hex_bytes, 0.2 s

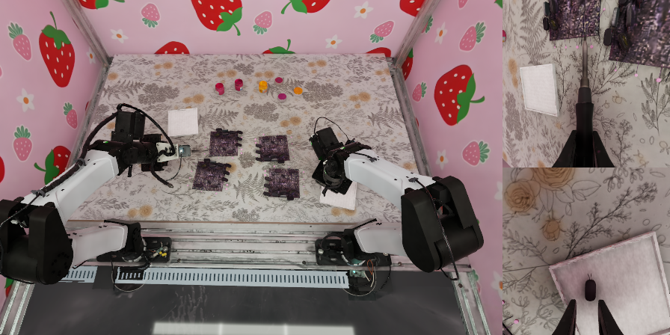R 229 805 369, 17 96 24, 84 -2 -55, 22. L -264 749 446, 26 83 49, 4 50 -86, 15. Camera 832, -2 89 46, 100 2 0

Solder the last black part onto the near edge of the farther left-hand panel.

8017F97F480580C7FBC747FF804800800800800FFF
